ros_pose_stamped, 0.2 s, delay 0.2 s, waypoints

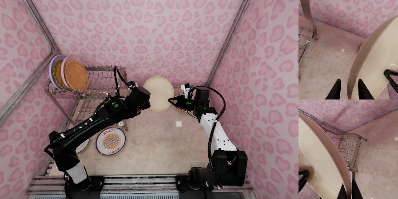R 374 -184 286, 53 78 -33, 26 -52 -81, 6. L 340 -27 332, 78 -24 -59, 5 -90 43, 30. Camera -122 -60 890, 64 0 -77, -1 -100 -1
right_pose: {position: {x: 0.3744, y: -0.1836, z: 0.2861}, orientation: {x: -0.814, y: 0.026, z: -0.311, w: 0.489}}
right_gripper: {position: 0.0063}
left_pose: {position: {x: 0.3401, y: -0.0275, z: 0.3316}, orientation: {x: 0.883, y: 0.117, z: 0.414, w: 0.189}}
left_gripper: {position: 0.0297}

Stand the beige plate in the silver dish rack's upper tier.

right_pose: {position: {x: 0.3741, y: -0.1842, z: 0.2853}, orientation: {x: -0.815, y: 0.032, z: -0.309, w: 0.490}}
right_gripper: {position: 0.0000}
left_pose: {position: {x: 0.3442, y: -0.0290, z: 0.3311}, orientation: {x: 0.880, y: 0.112, z: 0.422, w: 0.186}}
left_gripper: {position: 0.0000}
